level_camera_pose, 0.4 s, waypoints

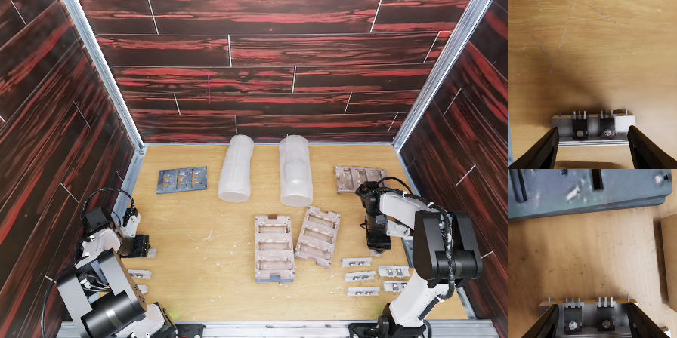R 413 865 385, 33 94 -9, -18 -3 -98, 62. L -383 846 357, 1 94 33, 100 -2 3, 62. Camera 890, 0 78 63, 100 1 0
R603716346533594491482497402062 L404712339501594533600498503062

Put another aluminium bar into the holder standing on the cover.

R603716347531595493482498402062 L404712340499594533600500503062
